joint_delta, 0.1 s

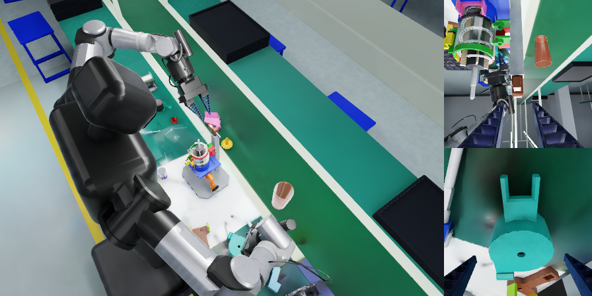R joints -36 -76 60 -88 -99 60 -21, 248 -346 62, -14 22 -96, -85 -52 0, 103. L joints -57 81 -45 -110 126 56 -35, 361 89 351, 5 -71 -70, 100 6 1, 35. Camera 26 -536 1228, 29 45 -84, 83 -55 0

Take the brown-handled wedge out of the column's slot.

R500500500500500500500501 L500495493496489489493501
